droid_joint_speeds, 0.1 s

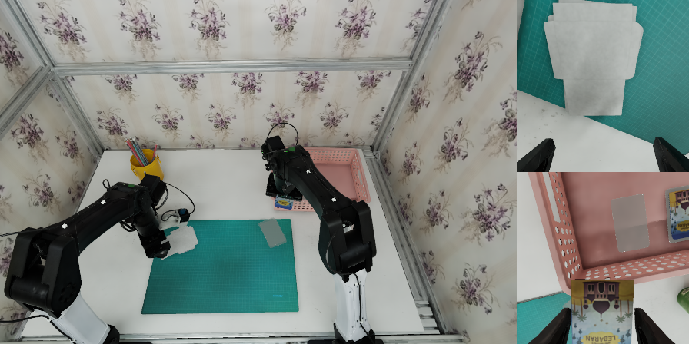R joints 21 118 106 -66 11 35, 423 -166 127, 26 -10 -96, -25 -97 3, 56. L joints -15 99 70 -62 1 47, 292 228 70, -1 -1 -100, -87 -49 1, 86. Camera -115 -77 881, 64 0 -76, -1 -100 0

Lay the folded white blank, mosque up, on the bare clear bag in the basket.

[-0.28, 0.15, 0.19, -0.01, -0.12, -0.40, 0.40, 0.01, -0.01, -0.01, 0.00, 0.00, 0.01, 0.00]
